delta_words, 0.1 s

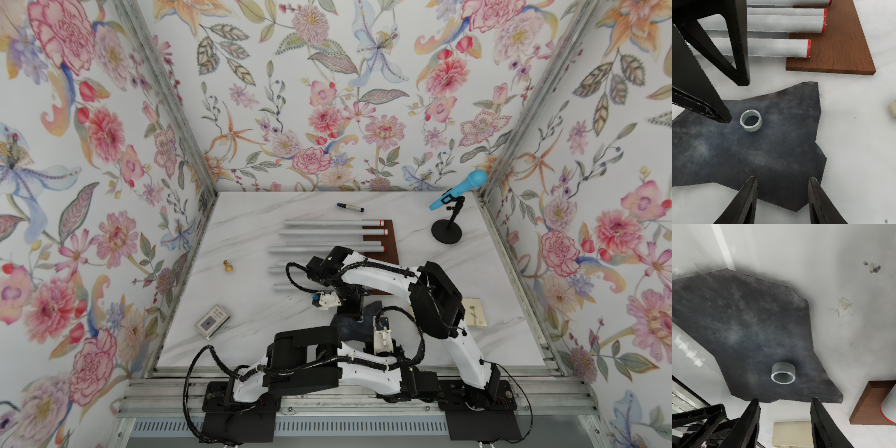R 64 837 346, 27 96 -8, 14 5 99, 36. L 115 848 273, -7 59 81, 100 1 8, 37. Camera 887, 0 77 63, 100 0 0

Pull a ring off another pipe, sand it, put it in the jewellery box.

R right 7 down 4 tipaway 2 tipright 4 open 1 L right 0 tipaway 0 open 1
